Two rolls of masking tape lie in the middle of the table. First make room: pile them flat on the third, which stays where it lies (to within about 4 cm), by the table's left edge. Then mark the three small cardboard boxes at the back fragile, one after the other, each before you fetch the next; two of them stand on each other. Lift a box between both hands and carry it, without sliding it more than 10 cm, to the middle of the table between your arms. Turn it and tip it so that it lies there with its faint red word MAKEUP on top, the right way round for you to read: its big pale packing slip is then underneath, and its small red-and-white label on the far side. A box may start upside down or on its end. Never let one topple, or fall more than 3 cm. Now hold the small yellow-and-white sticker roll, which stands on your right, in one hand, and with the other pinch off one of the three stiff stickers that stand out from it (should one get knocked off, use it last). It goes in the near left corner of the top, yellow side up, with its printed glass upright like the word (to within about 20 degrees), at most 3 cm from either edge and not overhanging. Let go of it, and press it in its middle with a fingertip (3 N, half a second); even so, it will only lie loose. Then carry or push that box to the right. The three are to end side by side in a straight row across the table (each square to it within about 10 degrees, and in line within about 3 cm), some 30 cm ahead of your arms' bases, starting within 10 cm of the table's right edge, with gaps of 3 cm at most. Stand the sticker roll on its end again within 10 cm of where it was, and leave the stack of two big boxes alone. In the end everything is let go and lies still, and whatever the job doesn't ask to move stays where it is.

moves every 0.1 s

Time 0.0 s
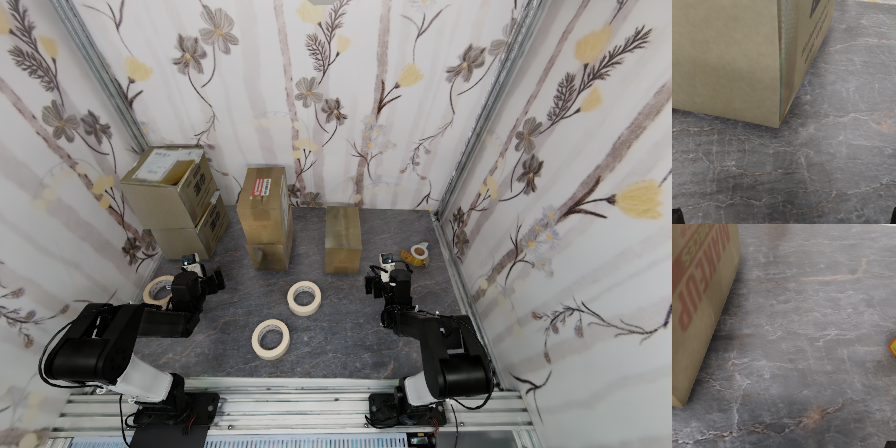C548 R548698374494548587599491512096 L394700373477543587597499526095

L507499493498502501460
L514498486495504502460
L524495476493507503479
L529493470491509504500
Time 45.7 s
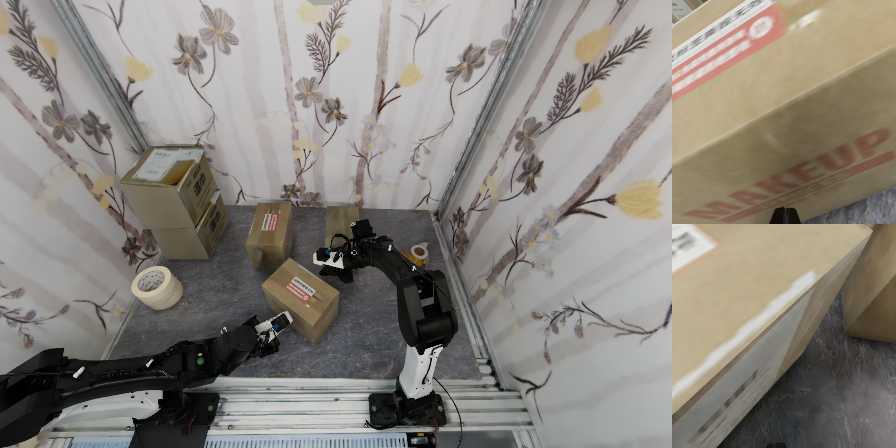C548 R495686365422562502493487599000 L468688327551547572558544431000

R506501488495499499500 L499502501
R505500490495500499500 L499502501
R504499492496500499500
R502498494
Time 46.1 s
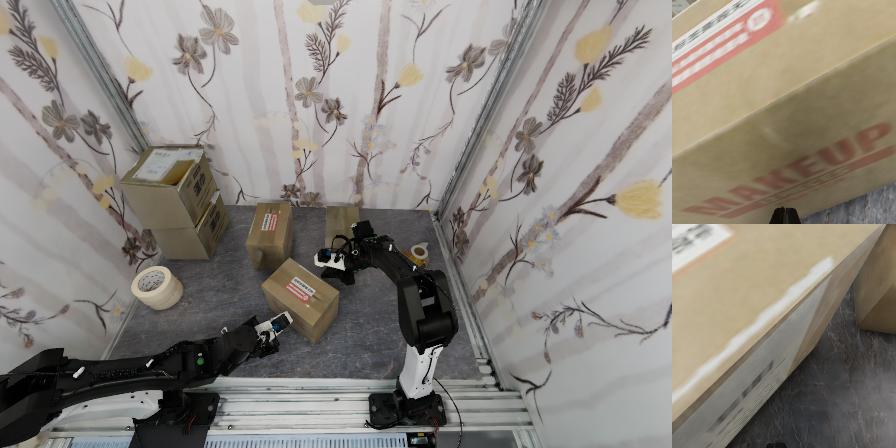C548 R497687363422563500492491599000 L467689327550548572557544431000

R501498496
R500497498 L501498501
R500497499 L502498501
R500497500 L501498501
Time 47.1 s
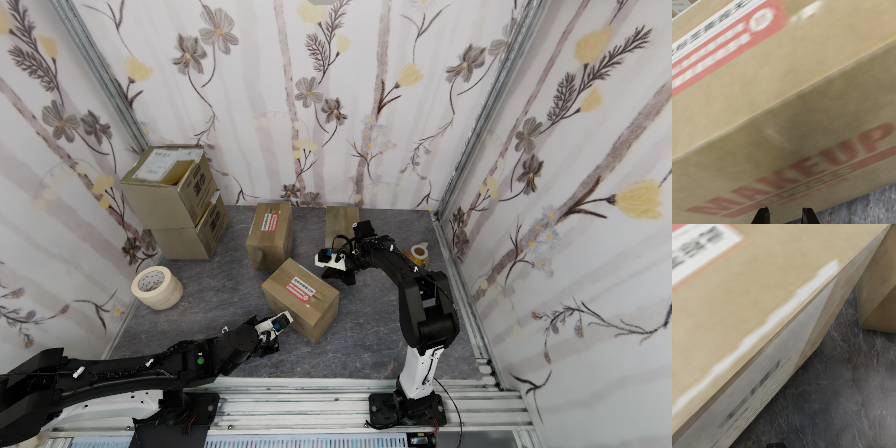C548 R498686363423563500492491599000 L467688328550548573558544431026

R515494499502502500500 L478494496506506502540
R520493497505503500500 L469500500509510505540
R525495491508504500500 L461508505511514510540
R529498489510505499500 L460510507513518513524
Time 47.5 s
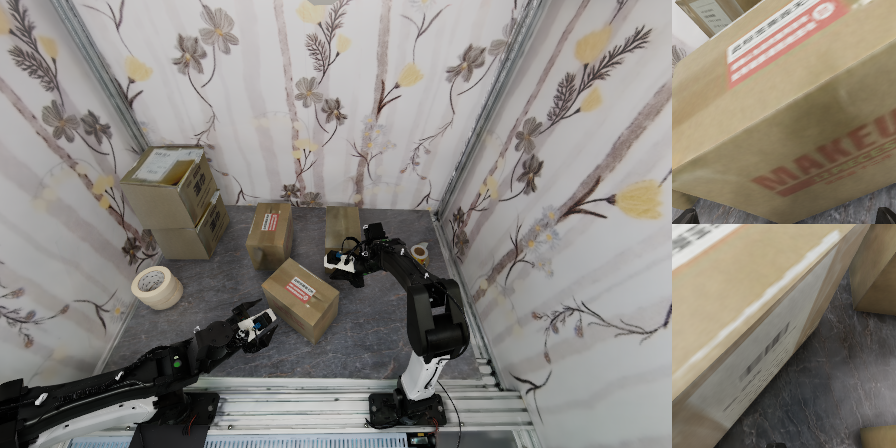C548 R505684360423563505497489599000 L456683331552539575556551435084

R533503489512506498500 L465509506515522514508
R535505490514507497500 L472510503516526515500
R537508489515506497500 L480513501516529515500
R538510488516505496500 L487514500516532515500
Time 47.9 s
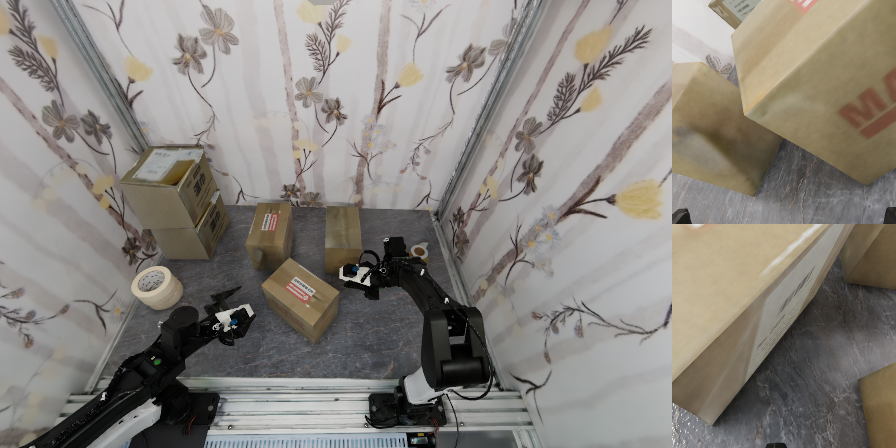C548 R517685353424562518505478597000 L440683338555535576543567439089

R534513485516499496500 L495510501518533514500
R530516481516494495500 L501505503520533512500
R515515473514491497500 L506501505523532510500
R502514464510489500500 L508495509527530509500
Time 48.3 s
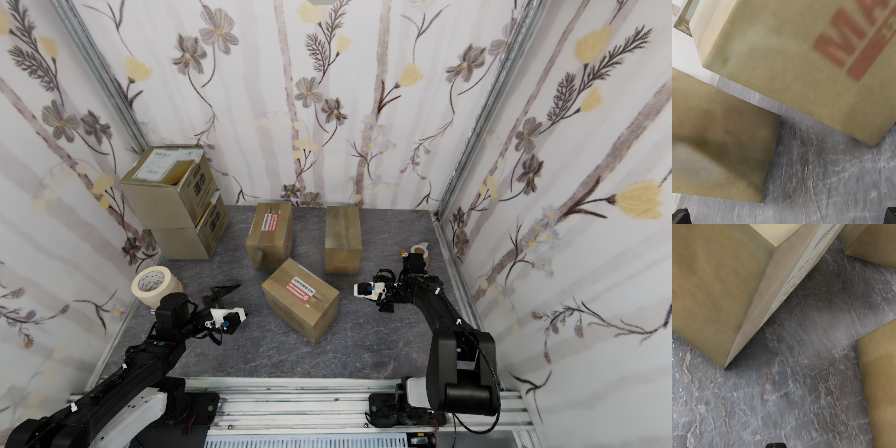C548 R526689346426562526503464593000 L436691343566537565519575437089

R488507461506492503500 L510489514530529507500
R481502463504495505500 L510484518531528505500
R476500467501498506500 L511483519532527503500
R475499472498501507500 L512486518530526502500
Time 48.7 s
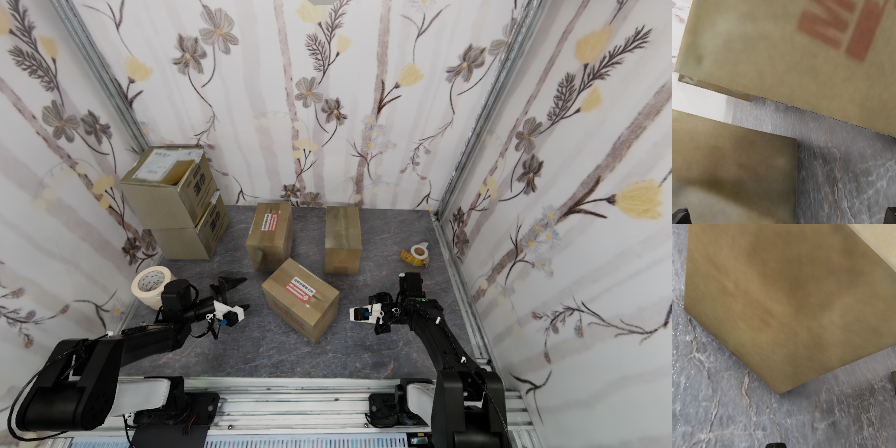C548 R520690333422558524498459591000 L438692351578529555502587451089

R476499479496503507500 L514490515528525501500
R477500483495504506500 L514491513526524501500
R478501490495504505500 L514494511523522500500
R479503495496505504500 L514496508520521500500
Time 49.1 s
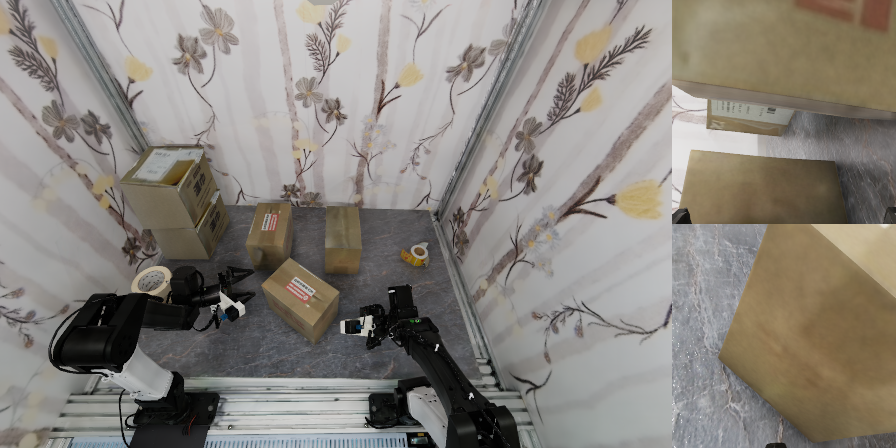C548 R512690324418553521499461592000 L441691359588520544493596471089

R483505504497506502500 L516501504516518500500
R486506510498506500500 L517504500513516500500
R491504515499506499500 L516505495509513499500
R493505514500506499500 L515505492505510499500
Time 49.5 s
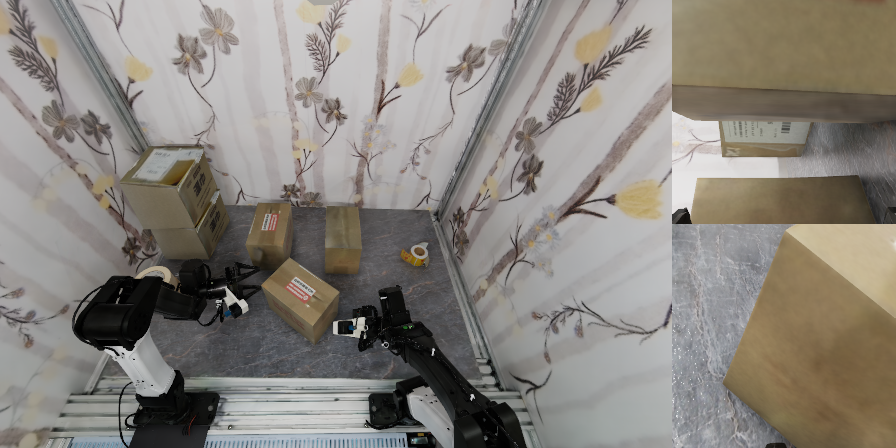C548 R508690324417551521501464593000 L445692363592515536490598484089

R496506512500505499500 L512505491503507499500
R496506511500504498500 L512505491501505499500
R496506510500504498500 L511506492500504499500
R495506509500503498500 L510507493499503499500
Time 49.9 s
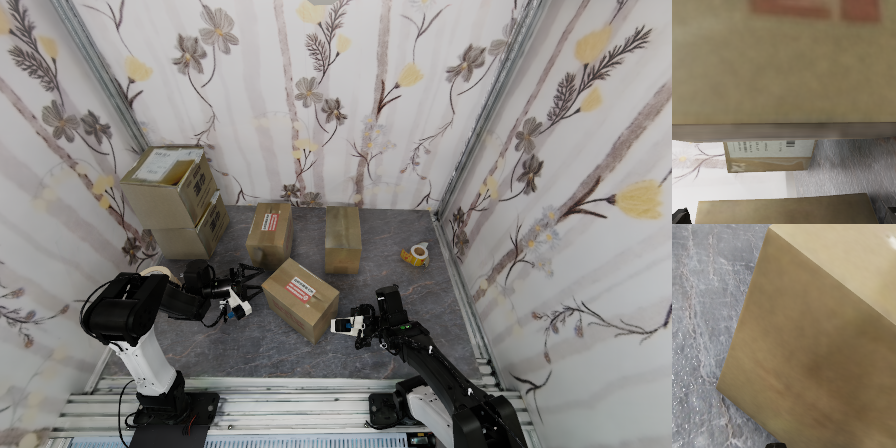C548 R507691325417551522502464593000 L449692362593514533489599489089

R495505510501503498500 L509508494498502499500
R496506510501503498500 L508508495497501499500
R497506509501503498500 L505507495496501499500
R499505508501503498500 L503506495496501499500
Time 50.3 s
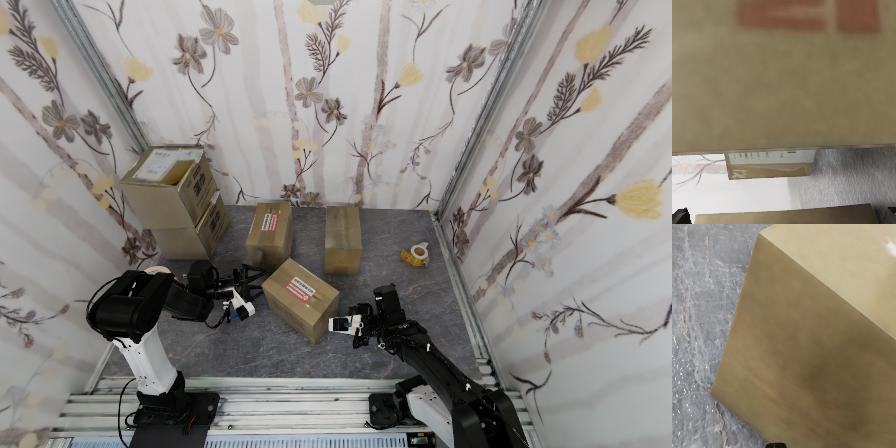C548 R505691326417551522502464593000 L451693362594513532489599490089

R499505507500503498500 L501506495496501499500
R500506506500503498500 L501506494496501499500
R500506506500503498500 L501507494495501499500
R500505505500503498500 L501506494495501499500
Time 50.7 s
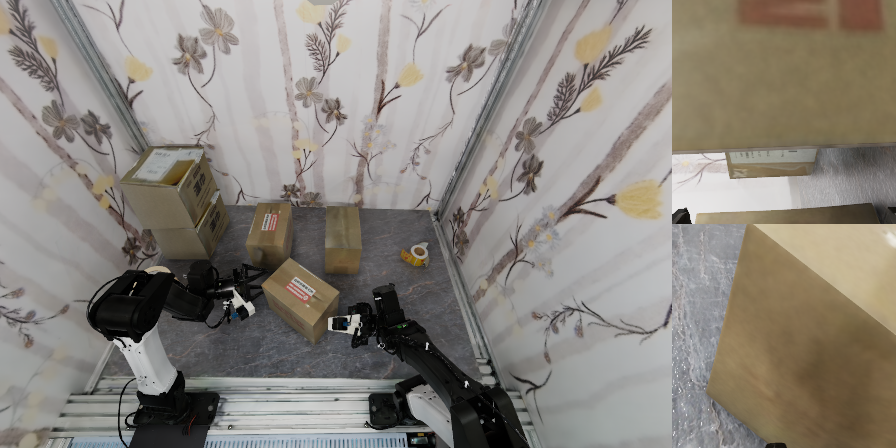C548 R505692327418552523503464593000 L451693363594513533490599490089

R500502504 L501506494496501499500
R500501502 L501505494497501500500
L501504494
L501502496
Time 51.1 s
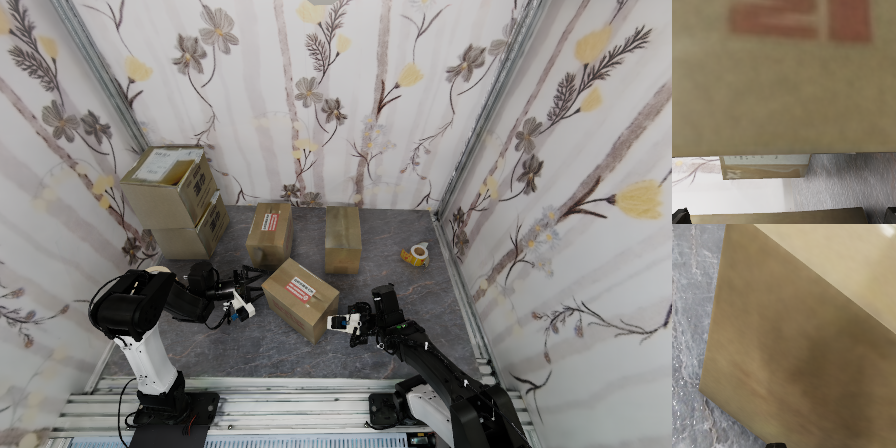C548 R505693328419553525505464593000 L451694362594513532490599488089

L500501497
hold
hold
hold
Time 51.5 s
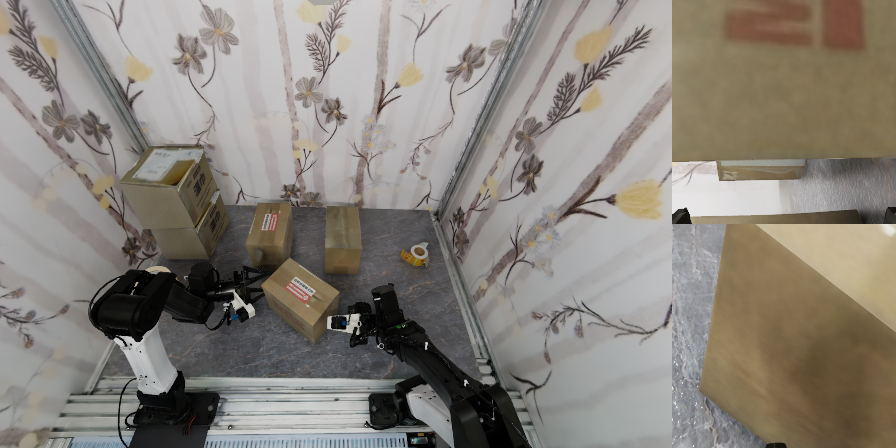C548 R505693328419553525505464593000 L451695361594514532490599486089

hold
hold
hold
L500498501
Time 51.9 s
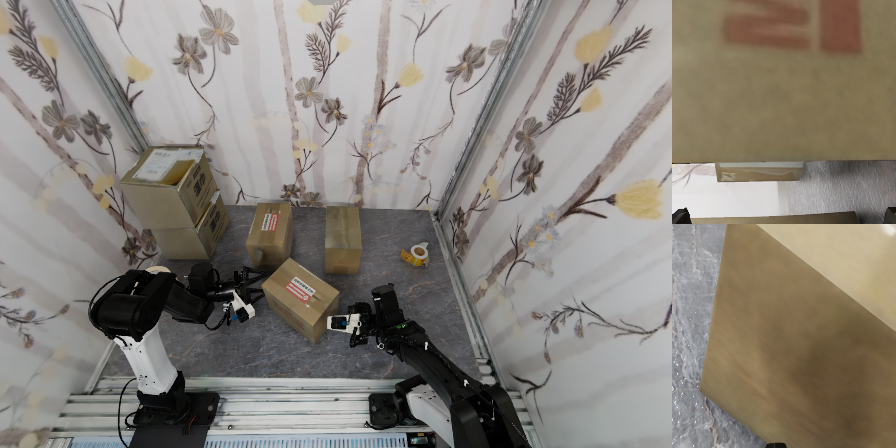C548 R505693328419553525505464593000 L451695361594514531490598486089

L500498501
L500498501
R495504504500501500500 L507500504501498500500
R490509508500502500500 L515501507500497499500
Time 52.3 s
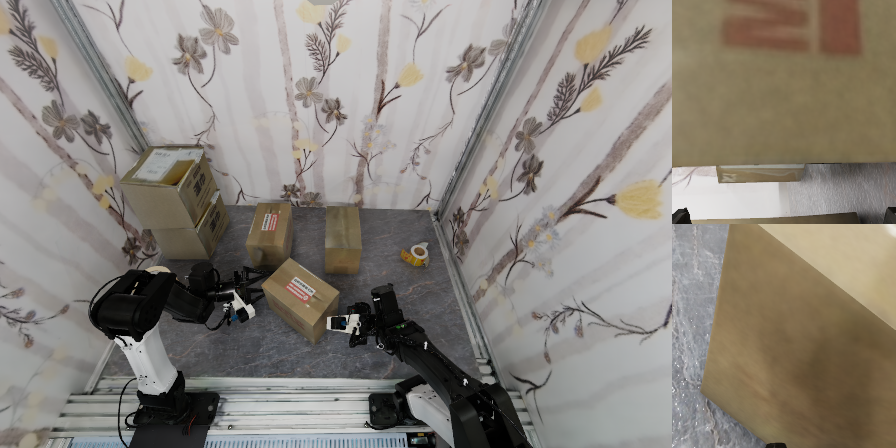C548 R504694327419553524504464593000 L452695361594514531490599487089

R485503514502503501500 L521501501500498499500
R483493520505503502500 L521503496498499499500
R483479525510503504500 L520503485496504498500
R483472529513502506500 L521503475495510498500
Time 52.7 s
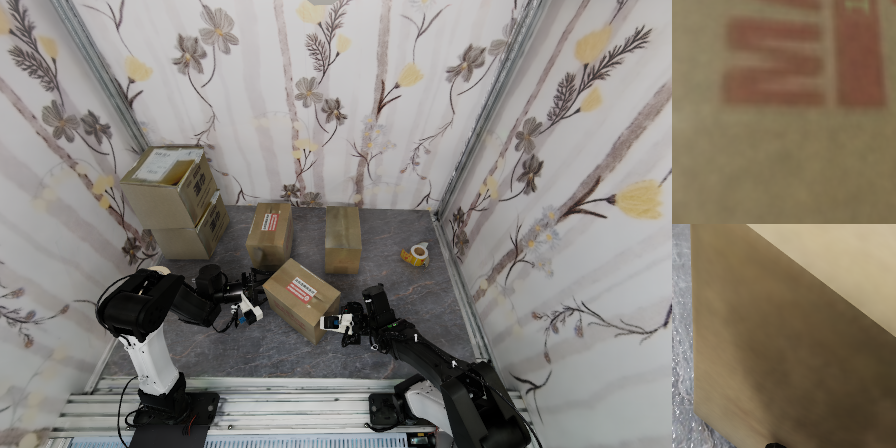C548 R501696328419554523504466594000 L458694359594513530490599488089

R486471527513502506500 L519503475495511498500
R487468525514501506500 L521503473494514497500
R488466523516500506500 L523502468494517497500
R489459522515500506500 L523494469493517497500
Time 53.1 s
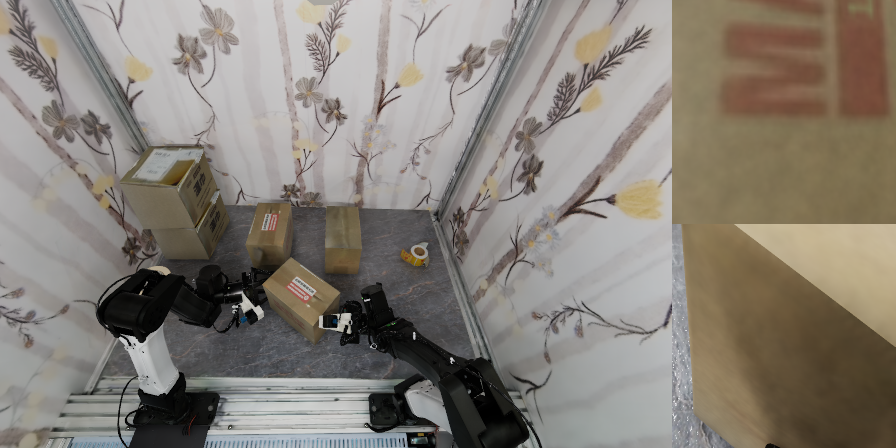C548 R500696329419554522504467594000 L458694360594513532490599488089

R490452520514500506500 L522487470493518497500
R490445519514500506500 L522480470493518497500
R490440520515500507500 L521474472494517497500
R489439520515500508500 L520474472494516497500
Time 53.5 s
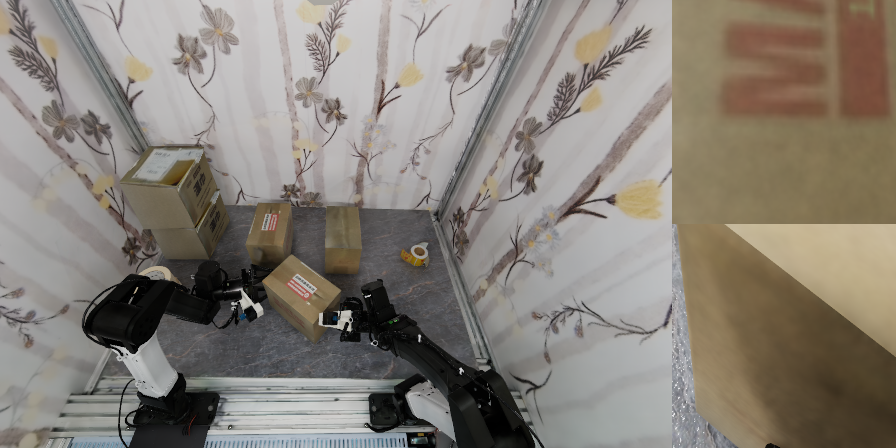C548 R500691328419555521504469595000 L458688360594514531490599487089

R489441519514500509500 L519477471493516497500
R490444519513500510500 L519481471492516498500
R490446519512501511500 L519483472491515498500
R490448520512501512500 L518485472491515498500
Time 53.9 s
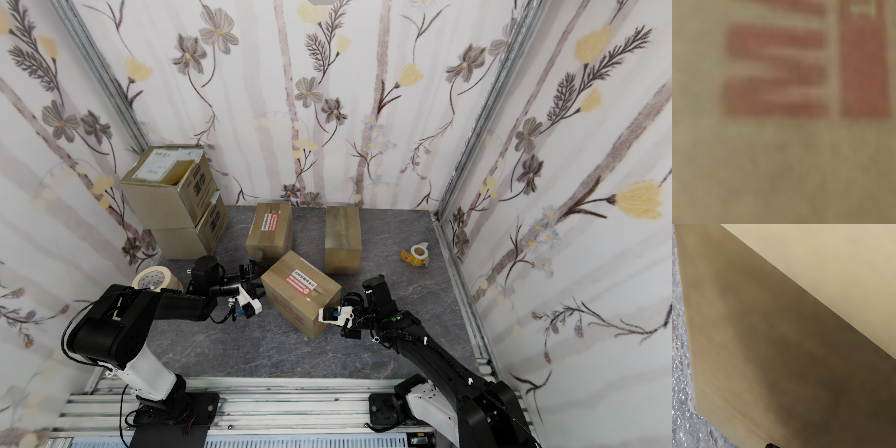C548 R500685328419555521505470595000 L458683359594515531489598485089

R490449521512501513500 L518486472490515498500
R489450522512501513500 L518486473490515498500
R489450523513501513500 L517486473490514498500
R490452523513501513500 L517486472490514497500
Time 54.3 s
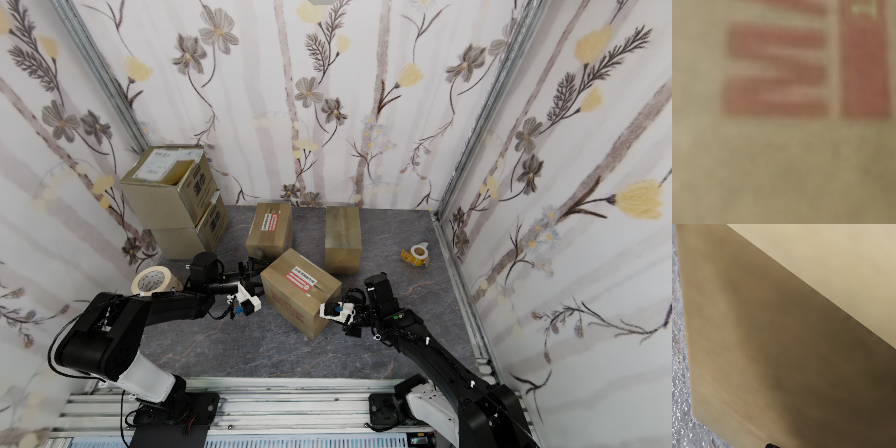C548 R500683328417552521508474596000 L458681359593519532487597480089

R490454523512502514500 L517486472489515497500
R491456522511502514500 L518486472488515497500
R491458521511502513500 L518485473488515496500
R491460521511502513500 L517484472488514496500
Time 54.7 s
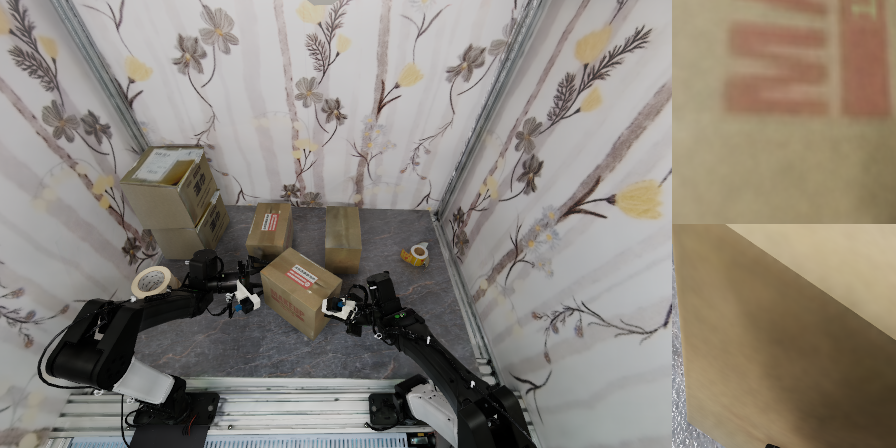C548 R500681329416550520512480597000 L457680359592524532485595473089

R491462520510502513500 L517484472488514496500
R492463520510502513500 L517483472487514495500
R492464519509502513500 L517483472486514495500
R492466518508503512500 L517483472485514495500
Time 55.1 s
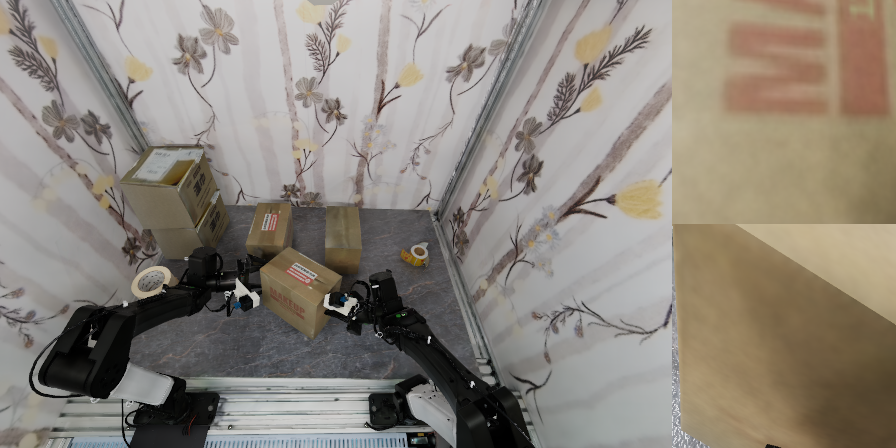C548 R500679330414546521516486598000 L456679358590528532483592465089

R492467517508503512500 L517483472484514495500
R493468517507503512500 L517483471484514494500
R494469516507503512500 L518483471484513494500
R494470516506503512500 L518482471484513493500
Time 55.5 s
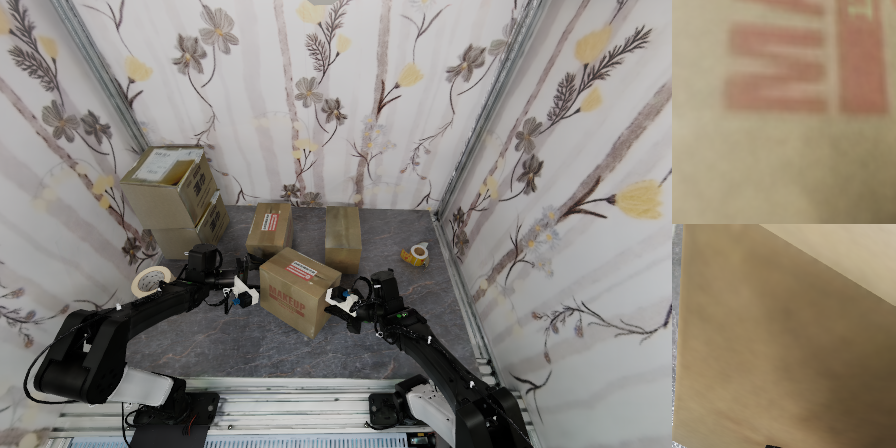C548 R500678331412543522521493598000 L455679358589534531482588456089

R493470515506503511500 L518481472484513493500
R493471515506503511500 L518480472483513493500
R494472515505504511500 L518480472483512493500
R494473515504504510500 L519481472482512492500
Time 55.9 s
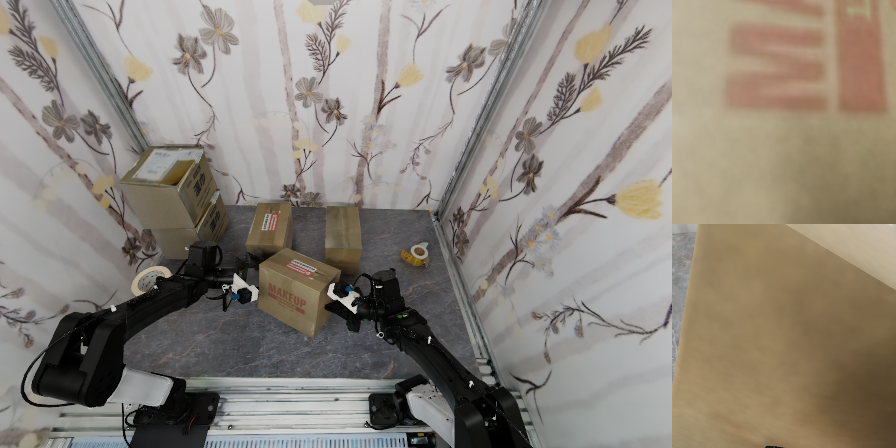C548 R500676332411540524526500596000 L454679357587539529481582446089

R494474514503504510500 L519482472481512492500
R494475515502505510500 L519482473481511492500
R494477515502505509500 L519482474481511492500
R494479515501506509500 L519483474480511492500
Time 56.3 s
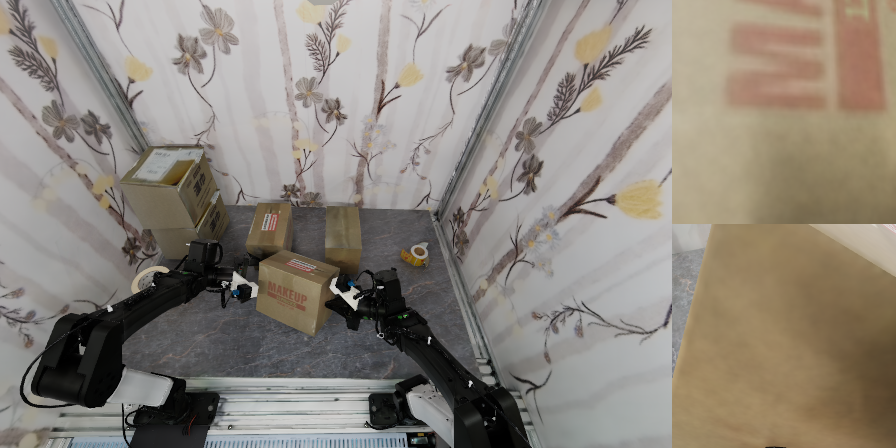C548 R500675334411537526532509594000 L453679356586545526481574435089

R494480515500506509500 L520483474480510492500
R495482516499506508500 L520484475479510491500
R495484516497507508500 L520485475478509491500
R495484516496507508500 L521484476477509491500
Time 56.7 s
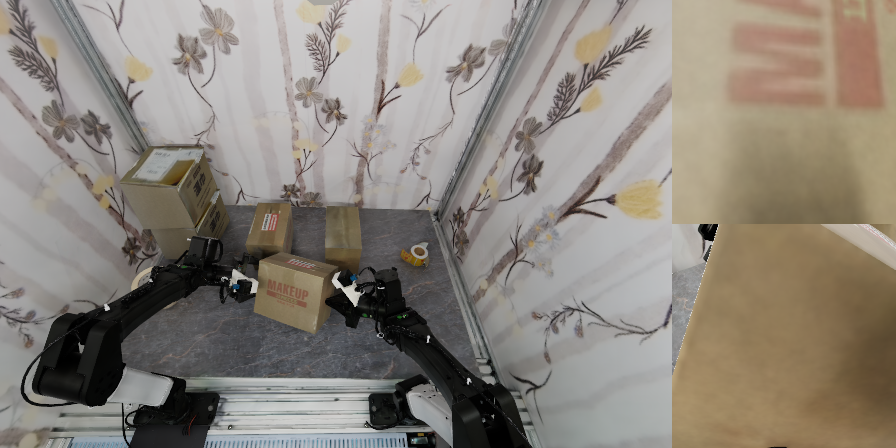C548 R500675336411536529538521590000 L452679355583550522481564425089

R494483515496507508500 L521484476477508491500
R493483514495506508500 L521484476476508491500
R493483514494506508500 L521484476475507490500
R492484514493506508500 L521485477474506490500
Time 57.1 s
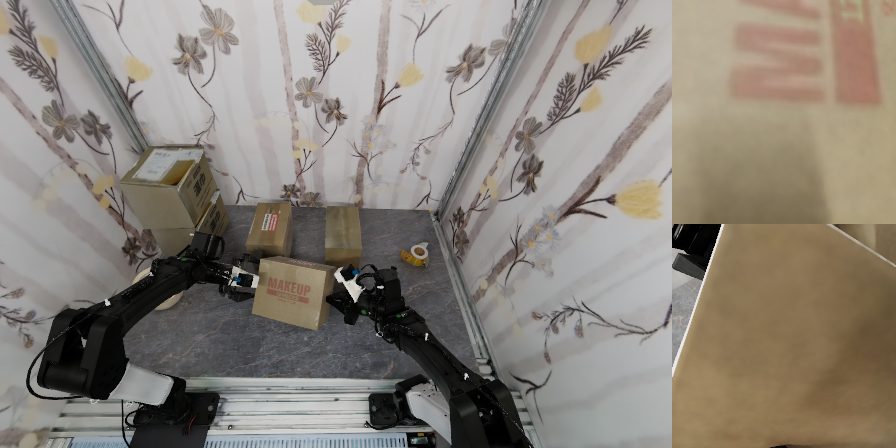C548 R501676338413538532545534582000 L451680354581556517483550415089

R492483514491506508500 L521486478473505490500
R491485513489505508500 L522487480472504491500
R490487512487505508500 L522489482471502491500
R488488512487504507500 L522491483471501491500
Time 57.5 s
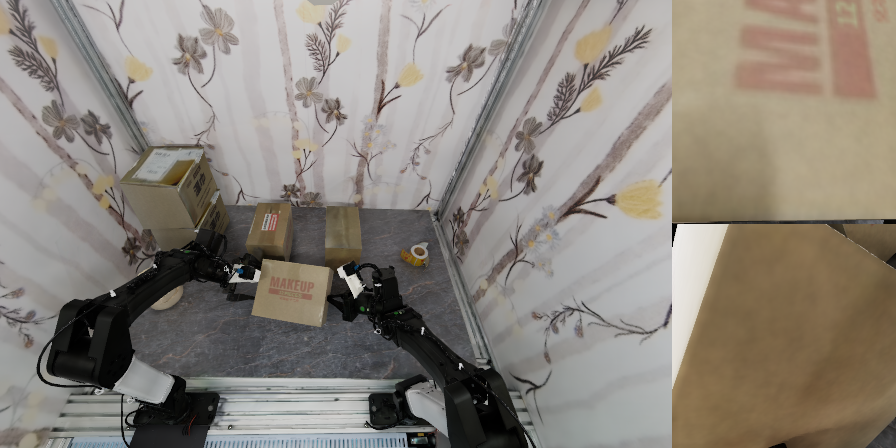C548 R502681341416543534553551568000 L450682352579561508487529405089

R487488511487503506500 L522492485471500491500
R486489511487502506500 L522493487472499491500
R485489510487501505500 L523493489473499491500
R483490510489500505500 L523496490474499491500
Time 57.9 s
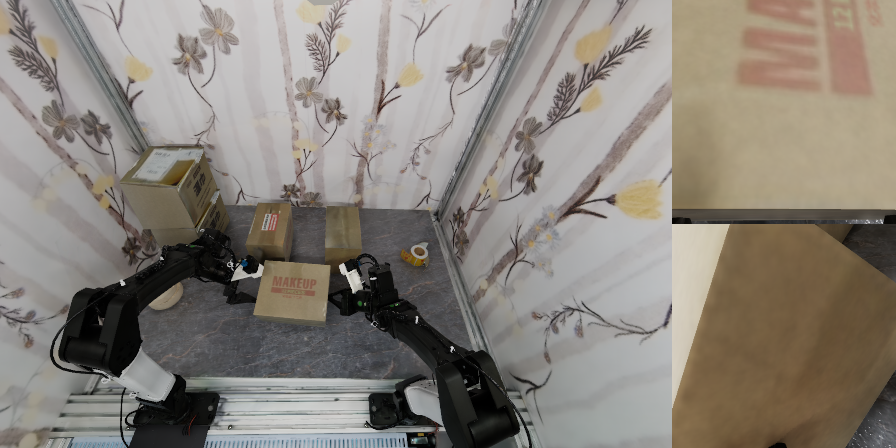C548 R502686344420551532560563549000 L450685350577563499494506400089

R481489510491499506500 L523499492476498490500
R480495508495497507500 L523507493480499490500
R479501507498495507500 L523513494483499489500
R478501504504492508500 L523516495489501489500
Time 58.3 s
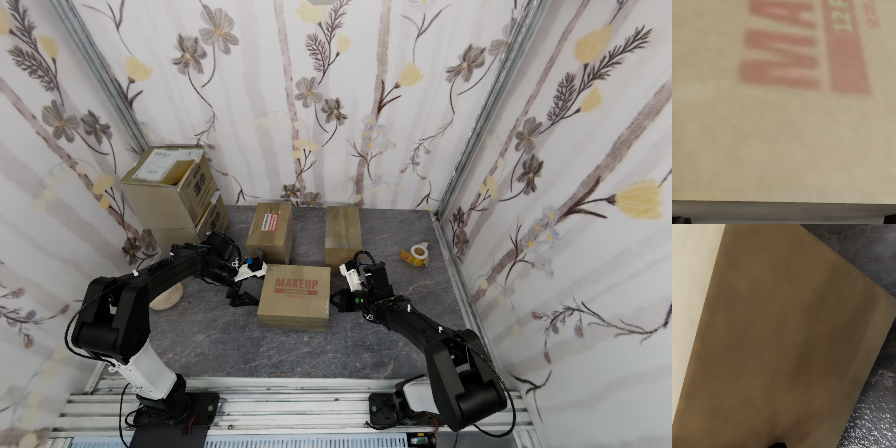C548 R503694346424558529565568534000 L450692350576564493500488401089

R477499502509489510500 L523518496494503488500
R478497500511489510500 L522514497497504488500
R479495501511489510500 L521513497499505488500
R483498497508490508500 L519507497500505489500
